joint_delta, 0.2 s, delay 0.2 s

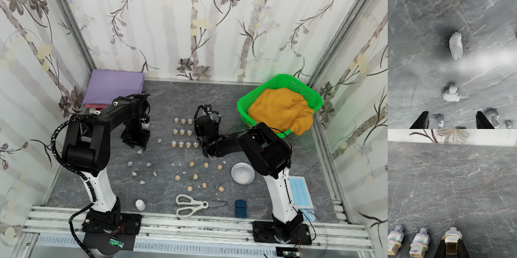R joints 40 126 66 29 31 17, 467 -19 34, 89 8 -45, 9 -100 0, 13. L joints -8 105 72 -63 1 2, 301 262 47, -12 2 -99, -19 -98 0, 43. Camera -155 18 877, 56 1 -83, 5 -100 2

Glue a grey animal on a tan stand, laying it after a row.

R497505500500500506494 L500498499504499500501
